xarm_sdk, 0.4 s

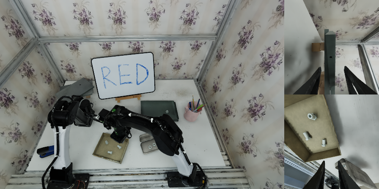R 190 30 88, -2 -3 -100, 83 -56 0, 27. L 500 389 71, 68 73 -2, 2 0 100, 50. Camera -146 -66 863, 65 -2 -76, -2 -100 0
right.set_servo_cartesian([189.8, 30.2, 88.3, -179.8, 2.2, 56.3])
right.set_gripper_position(254)
left.set_servo_cartesian([499.6, 389.2, 70.7, 91.0, -0.9, 136.9])
left.set_gripper_position(467)

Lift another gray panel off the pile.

right.set_servo_cartesian([176.6, 46.5, 82.9, -179.7, 0.6, 50.6])
right.set_gripper_position(260)
left.set_servo_cartesian([499.4, 389.0, 70.9, 90.9, -0.9, 137.0])
